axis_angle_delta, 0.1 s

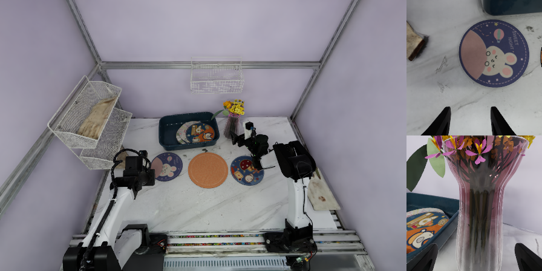R 532 -150 121, 90 44 -4, 44 -90 0, 90. L 262 305 115, 56 -1 -83, 0 -100 1, 43. Camera -131 58 877, 64 -1 -77, -2 -100 0

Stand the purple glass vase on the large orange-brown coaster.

right position: 2.5 0.7 -0.6; rotation: 0.23 0.41 -0.88 1.4; gripper: 9.1
left position: 0.0 0.0 0.0; gripper: 4.2
